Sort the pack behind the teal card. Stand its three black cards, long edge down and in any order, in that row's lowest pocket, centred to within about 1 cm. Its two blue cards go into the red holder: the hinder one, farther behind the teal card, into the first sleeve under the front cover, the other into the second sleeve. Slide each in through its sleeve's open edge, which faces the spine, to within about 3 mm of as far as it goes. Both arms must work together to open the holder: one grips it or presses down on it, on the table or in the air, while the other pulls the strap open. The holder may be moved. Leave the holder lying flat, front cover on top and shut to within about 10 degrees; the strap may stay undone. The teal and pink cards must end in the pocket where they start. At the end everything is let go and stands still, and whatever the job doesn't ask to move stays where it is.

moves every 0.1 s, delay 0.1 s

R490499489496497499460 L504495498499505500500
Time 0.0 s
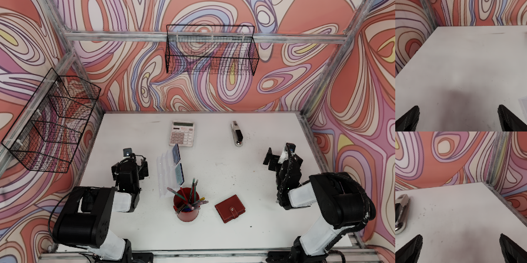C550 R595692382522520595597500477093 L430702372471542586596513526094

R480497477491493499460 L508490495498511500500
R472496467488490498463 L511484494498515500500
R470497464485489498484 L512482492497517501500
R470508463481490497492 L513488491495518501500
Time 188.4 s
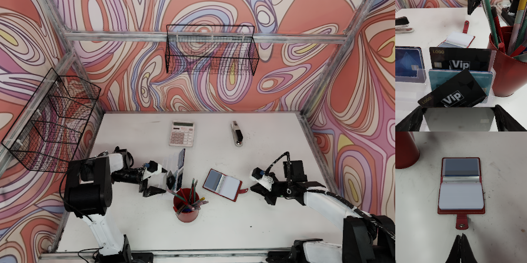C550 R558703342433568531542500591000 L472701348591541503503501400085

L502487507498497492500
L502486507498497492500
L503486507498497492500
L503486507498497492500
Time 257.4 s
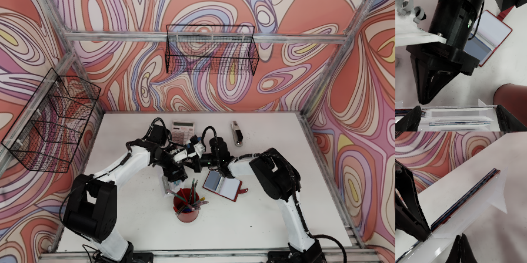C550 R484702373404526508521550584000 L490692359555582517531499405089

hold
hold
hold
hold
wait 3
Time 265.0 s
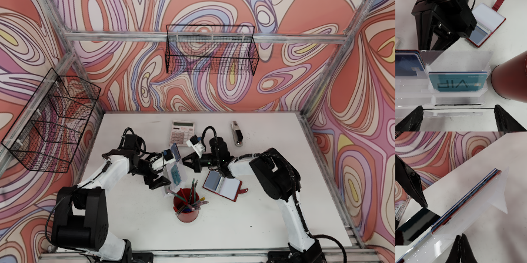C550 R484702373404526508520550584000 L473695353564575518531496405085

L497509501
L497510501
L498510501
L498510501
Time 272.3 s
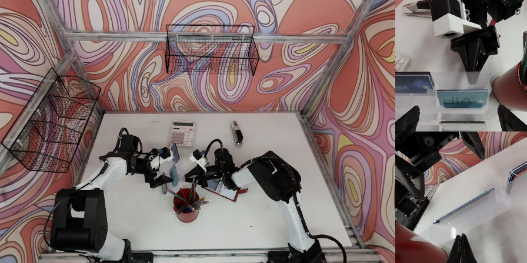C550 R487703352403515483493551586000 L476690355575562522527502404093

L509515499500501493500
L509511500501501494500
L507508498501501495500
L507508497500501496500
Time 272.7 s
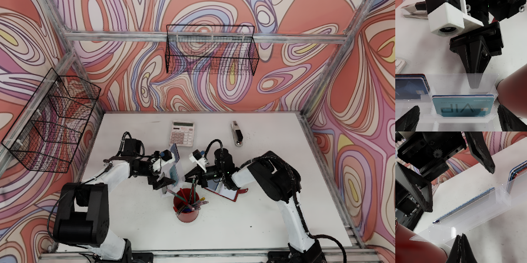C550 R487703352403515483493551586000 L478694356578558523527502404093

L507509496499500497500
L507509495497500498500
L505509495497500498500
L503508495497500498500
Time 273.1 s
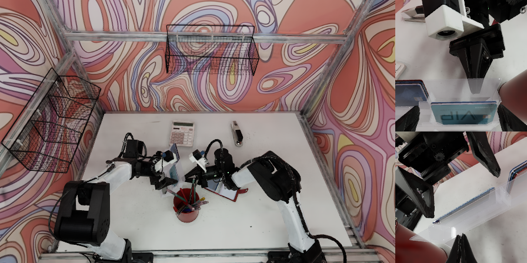C550 R487703352403515483493551586000 L480695357579557523526503404093

L502508495497500499500
L502508494497500499500
L502508493497500499500
L502508494497500499500
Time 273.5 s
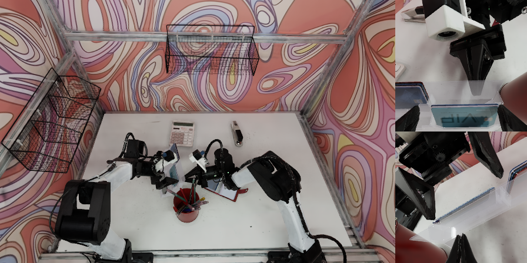C550 R487703352403515483493551586000 L481695357579556524526503404093

L501508493497500499500
L501508493496500499500
L501507494497500499500
L501504496
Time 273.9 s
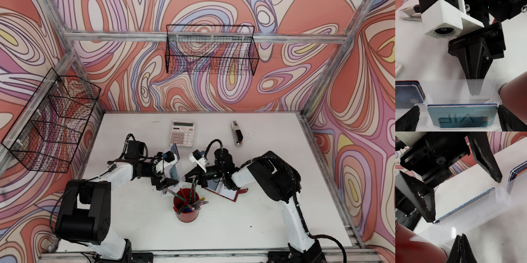C550 R487703352403515483493551586000 L481697356579557523526502404093

L501501498
hold
hold
hold
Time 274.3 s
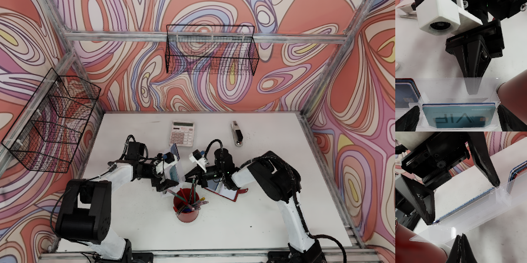C550 R487703352403515483493551586000 L481698356580556522526500404093

hold
L499498500
L498497500
L499498500
hold
L499499500
L500499500
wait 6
L500499501500499500488
L500499501500499500488
L500499501500499500493
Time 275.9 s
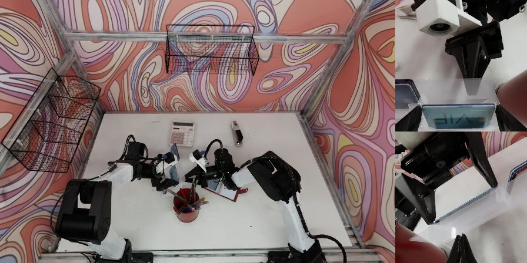C550 R487703352403515483493551586000 L481697356580556522526500404087

hold
hold
hold
L500500500501500501507
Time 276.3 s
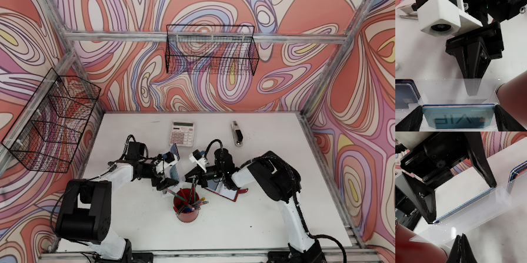C550 R487703352403515483493551586000 L482697356580556522527499404085

hold
hold
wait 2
L502494501
L505488502
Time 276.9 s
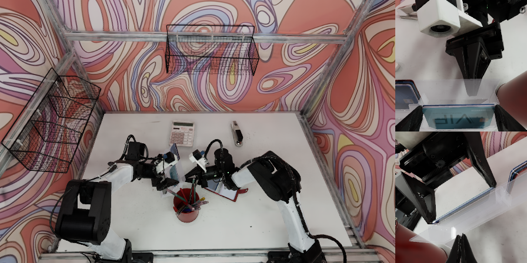C550 R487703352403515483493551586000 L482697356580556522527500404085

L504488502
L503490502
L501494503
L500495503
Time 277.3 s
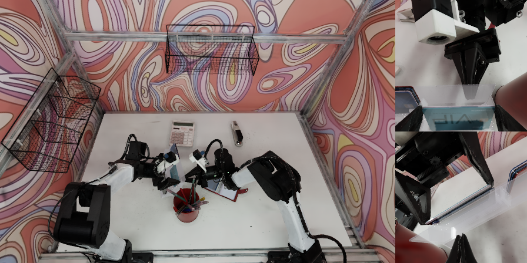C550 R487703352403515483493551586000 L483695355580556522526501404085

L499495503
L499495503
L499496503
L499498502
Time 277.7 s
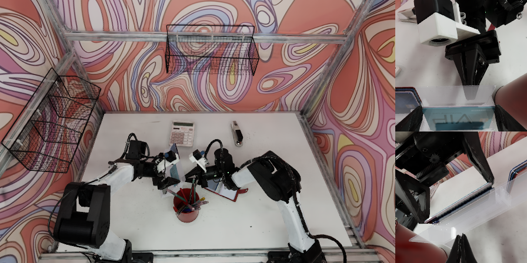C550 R487703352403515483493551586000 L483694356580556522526501404085

hold
hold
hold
hold
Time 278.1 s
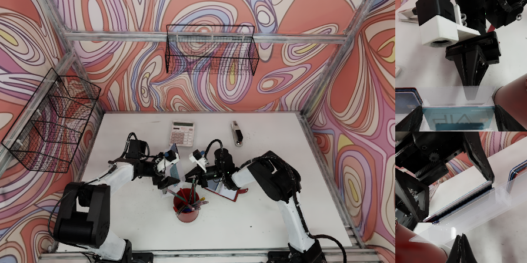C550 R487703352403515483493551586000 L483694356580556522526500404085

L503491502
L507481503
L510473504500500499500
L512470502
L512475500499500496500
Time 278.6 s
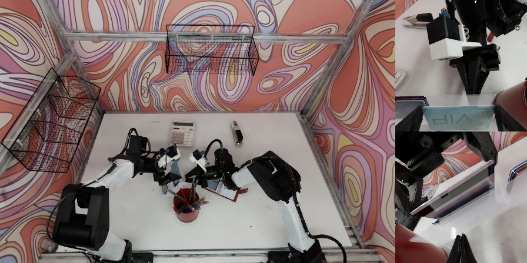C550 R487703352403515483493551586000 L485688358580556523526502404085

L512480499499500494500
L511490499499500493500
L511495500501501491500
L512497501503501490500
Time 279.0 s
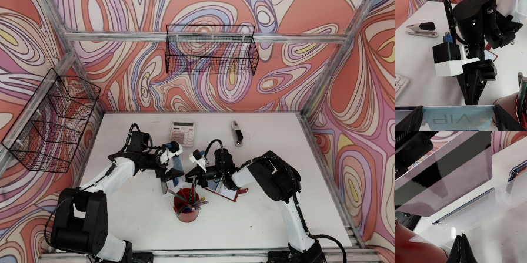C550 R487703352403515483493551586000 L488683358581553524528500404085

L509501499502501492500
L508501497501502495500
L506500498501502496500
L505500497501502497500
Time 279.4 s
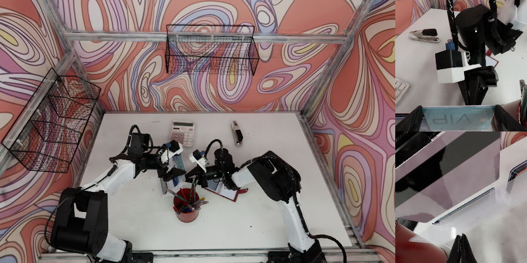C550 R487703352403515483493551586000 L489682359583549525529500404085

L504501497501502497500
L504502496500503497500
L503502496500502498500
L502502497
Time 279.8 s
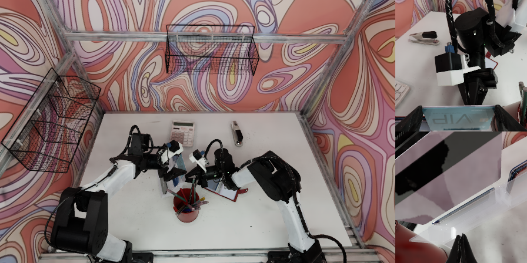C550 R487703352403515483493551586000 L490682359585547525528500404085

L501503498
L500502499
hold
hold
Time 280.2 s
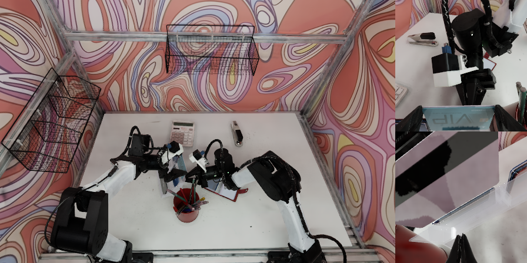C550 R487703352403515483493551586000 L490682358585546524527500404085

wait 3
L499504500
L499507500
L499509500
L498509501
L497510501
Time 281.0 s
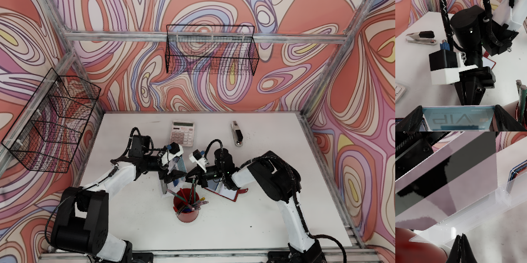C550 R487703352403515483493551586000 L490684358585547524527499404085

L497508502
L497509501
L497509502
L496508501
